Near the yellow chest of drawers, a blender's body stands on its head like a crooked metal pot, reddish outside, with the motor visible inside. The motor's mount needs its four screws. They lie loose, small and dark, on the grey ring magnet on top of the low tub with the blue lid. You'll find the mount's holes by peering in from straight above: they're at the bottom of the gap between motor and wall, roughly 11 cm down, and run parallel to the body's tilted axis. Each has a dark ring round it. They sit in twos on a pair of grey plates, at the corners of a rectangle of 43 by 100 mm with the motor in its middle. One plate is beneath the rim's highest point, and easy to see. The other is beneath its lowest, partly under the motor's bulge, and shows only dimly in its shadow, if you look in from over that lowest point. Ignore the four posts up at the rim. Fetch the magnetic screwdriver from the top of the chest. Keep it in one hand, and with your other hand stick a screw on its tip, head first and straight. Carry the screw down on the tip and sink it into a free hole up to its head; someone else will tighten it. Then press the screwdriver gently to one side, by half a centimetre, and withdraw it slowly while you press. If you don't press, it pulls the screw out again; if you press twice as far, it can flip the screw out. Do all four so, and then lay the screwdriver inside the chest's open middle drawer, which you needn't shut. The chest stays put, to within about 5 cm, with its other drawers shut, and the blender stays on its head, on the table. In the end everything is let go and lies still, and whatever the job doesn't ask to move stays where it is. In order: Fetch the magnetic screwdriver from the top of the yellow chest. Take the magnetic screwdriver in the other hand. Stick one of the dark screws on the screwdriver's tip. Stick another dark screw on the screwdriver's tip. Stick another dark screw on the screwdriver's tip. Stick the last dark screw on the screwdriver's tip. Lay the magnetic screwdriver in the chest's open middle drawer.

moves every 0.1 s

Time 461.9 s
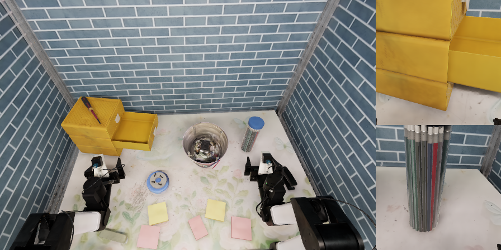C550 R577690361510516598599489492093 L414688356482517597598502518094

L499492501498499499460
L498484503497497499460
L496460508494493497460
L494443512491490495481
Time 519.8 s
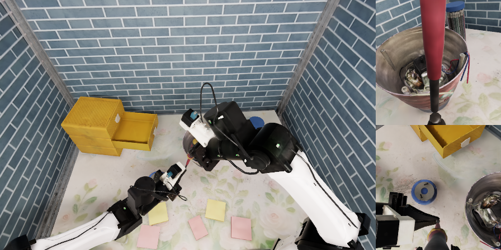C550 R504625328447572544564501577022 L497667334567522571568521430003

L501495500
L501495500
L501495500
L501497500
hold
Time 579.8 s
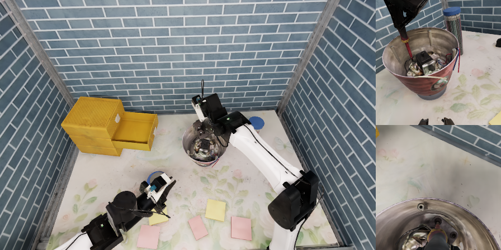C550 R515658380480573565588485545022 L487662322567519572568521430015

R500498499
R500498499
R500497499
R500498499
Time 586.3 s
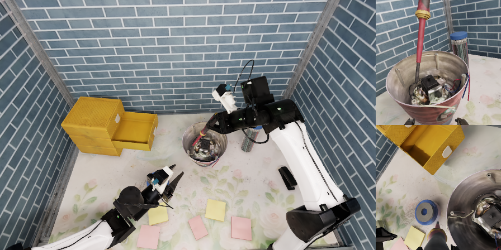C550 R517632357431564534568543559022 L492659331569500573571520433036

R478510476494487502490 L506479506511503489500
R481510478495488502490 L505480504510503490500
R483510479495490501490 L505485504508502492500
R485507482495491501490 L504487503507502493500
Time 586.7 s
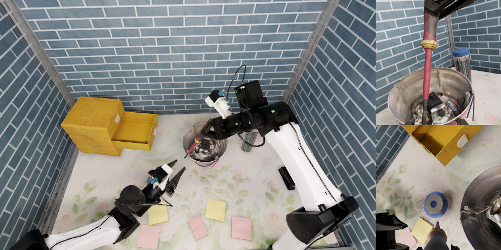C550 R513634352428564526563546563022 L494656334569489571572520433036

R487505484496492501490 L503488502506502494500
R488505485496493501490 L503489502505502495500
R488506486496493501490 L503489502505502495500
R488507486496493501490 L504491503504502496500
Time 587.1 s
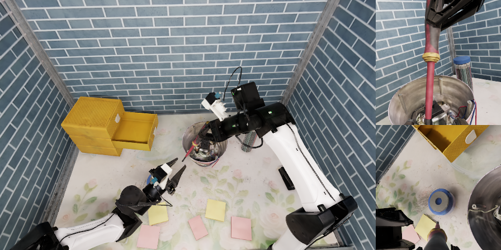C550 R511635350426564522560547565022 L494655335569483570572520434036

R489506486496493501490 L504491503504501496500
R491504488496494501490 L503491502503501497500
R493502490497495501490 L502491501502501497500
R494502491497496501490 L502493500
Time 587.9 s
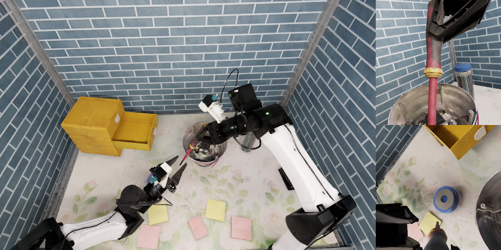C550 R509636347425563518557548567022 L495652336569478569573520434036

R497503495498498500490
R499502497
hold
hold
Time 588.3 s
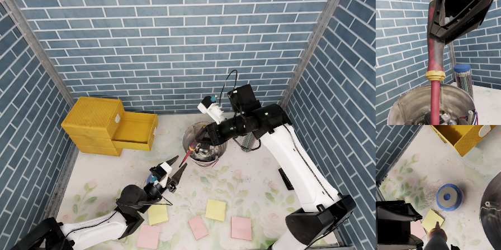C550 R508636346425564516556549567022 L495652336569478569572519434036

hold
L502501502
L504500504
L508499509500500501500
L510498512
L509499511
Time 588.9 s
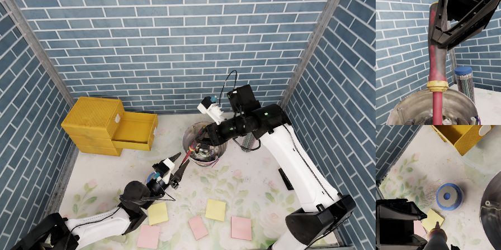C550 R508636346425564516556549567022 L497651339569477569573519434036

L508501509500499502500
L507503507
L507503507
L507503507
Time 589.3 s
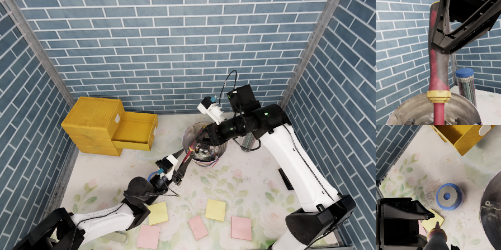C550 R508636346425564516556549567022 L500650341569477569573519434036

L506503506
L506502506
L505503506
L504504505
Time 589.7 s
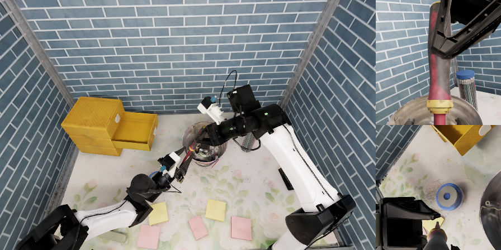C550 R508636346425564516556549567022 L501649343569477569573519434036

L502505503
L501505501500499503464
L500504501500499503464
L500504501500499502484
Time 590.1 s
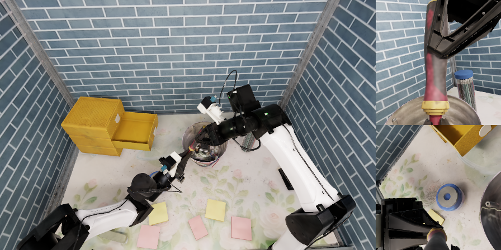C550 R508636346424564516556549567022 L502650343570477568572520433008

L500504502500498502493
L500504501500498502493
L500504502500498502493
L499504502
L499504503
L499504502
L499504502
L499504502
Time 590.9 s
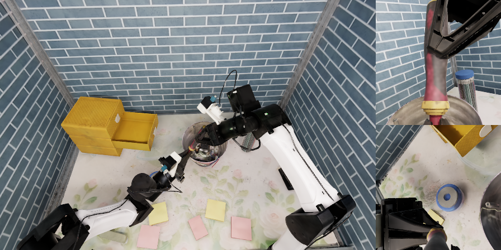C550 R508636346424563516555549567022 L502649343569477568572520434008

L499504502
L499504502
L499504502
L499504502
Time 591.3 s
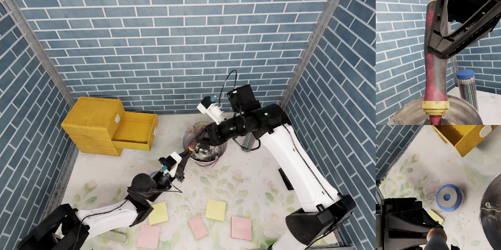C550 R508636346424563516555549568022 L502649343569477569572521434008

L499504502
L499504502
L500504501
L500504500
L500503500
L500503501
L500503500
L500503500
L500503500
L500503500
L500503500
L500502500
L500502500
L500502501
R500499500499500500531 L500502501
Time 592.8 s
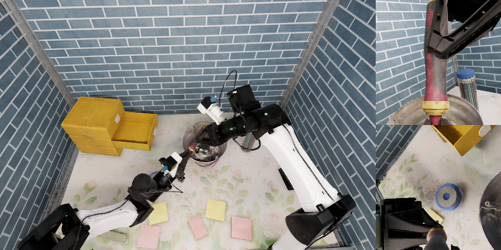C550 R509637346425564516556549567024 L502650343569478569573521435008

R500499500499500500531 L500502500
R500498500500500501525
R499497502503498501500 L501487494503504495492
R498496502503498502500 L501486494503504495493
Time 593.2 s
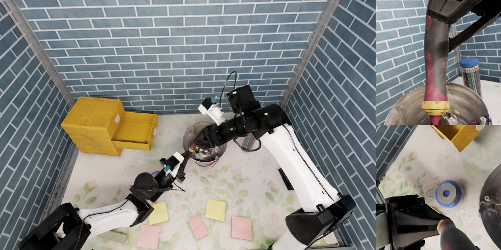C550 R509637346426565515558551564052 L502654345567484572574523436008

R498496502503498502500 L501486494503504495492
R497496502503498502500 L500486494503503495492
R497496502503498501500 L501486494503503495493
R501493502504498501500 L501487495503503495492
R505491501503498501500 L501488495503503496492
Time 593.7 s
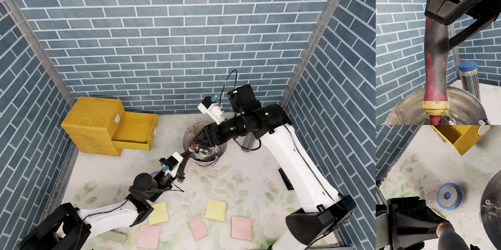C550 R509635346425564516556549566052 L502652344568481570573522435008

R513485501503499502500 L497493494502502497492
R520480499503499502500 L493499492
R528480494504500502500 L485505490499499500493
R531482488504499503500 L479506489498497500493
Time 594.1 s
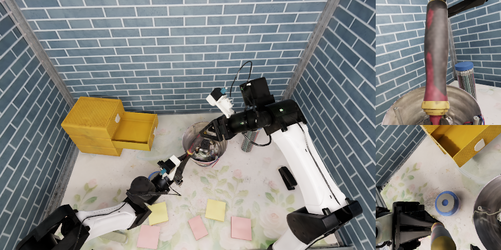C550 R515627347422559522554546570052 L500654341569481569572521434008

R534488479504499503500 L477503496494493499492
R535490472505498504500 L478502504490489499492
R526497474503497503500 L483504509489489500492
R524500474504497503500 L483511514485486502492
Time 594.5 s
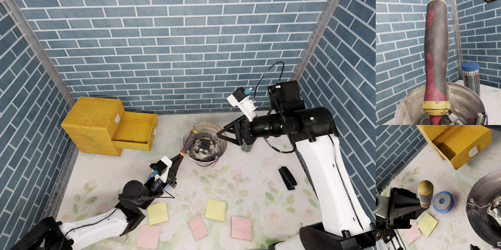C550 R526621341420553528553542574052 L494652340564482574577515438008

R526503475504497503500 L482517518482484503492
R522507480502498502500 L484516517484486503492
R517504483502497502500 L482511518483484503492
R510505485501496502500 L480509519481483502492
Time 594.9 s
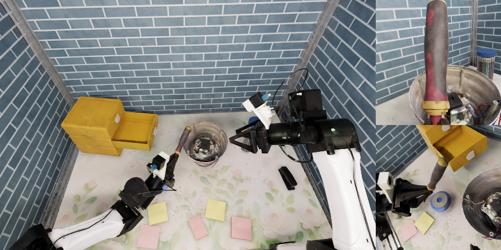C550 R534619336418548531551537577052 L489656344555495583584507445008

R506508490498497502500 L477508521479481502492
R504510494496498501500 L475509521478480503492
R500509495495499501500 L474514520477479504493
R500509497494499501500 L472518520476479504492
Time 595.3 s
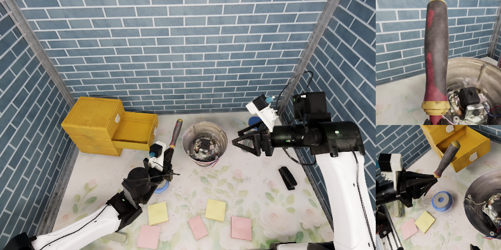C550 R535619334417547531549536579052 L484655349541510591591497459008

R500509498494500500500 L470518518475478504492
R501509498494500500500 L469517517475478504492
R501508499495500500500 L470518516475479505492
R501507500496500500500 L470522515475479506492
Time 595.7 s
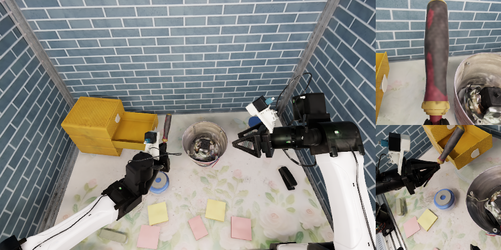C550 R535620333417547529549539578052 L477655354525528593597489477008

R500505501 L470527514474479506493
R500503502 L469527512474479506493
R500502502 L468524511474479506492
R500502502 L468521510475480506492
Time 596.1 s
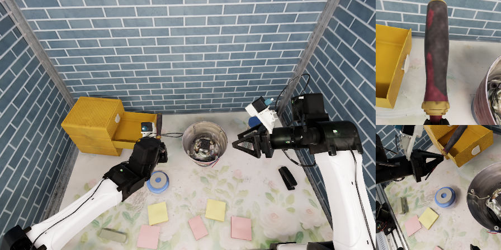C550 R535621333417548528549540577052 L471659360509548587599485497008

L468521509475480506492
L467521507474480507492
L467521505474480507492
L467521503474480507493
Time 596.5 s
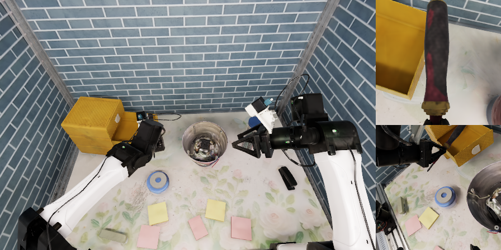C550 R535622334417548528549540577052 L464660366495565576597486518008

L467522502474481507492
L467522502474482507492
L468525505476483506492
L468527507479484506492
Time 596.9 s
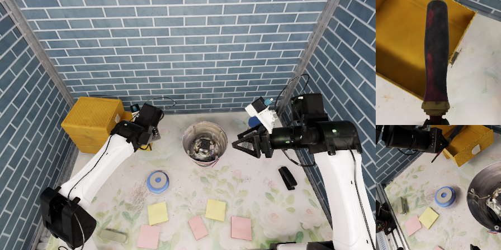C550 R535622334417548528549540577052 L457664372483578561592491538008

L469530511482486505493
L470530516485487505492
L478523509489491505492
L480522511491492504492
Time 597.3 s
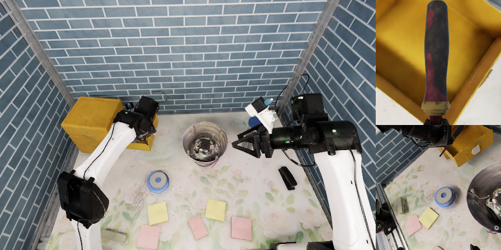C550 R535622334417548528549540577052 L449671379476583550587495550008

L481520512493493504492
L483517515494493504492
L482519513493493504492
L483519509493494504492
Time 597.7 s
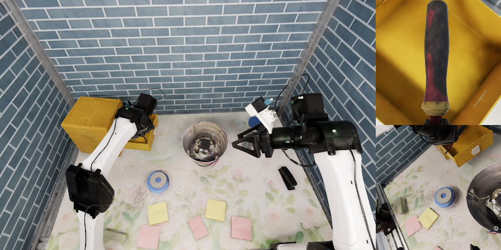C550 R535622334417548528549540577052 L446674386474584548583495555008

L485517506493495504492
L487515503493496505492
L488513502494497505492
L489513499494497505492
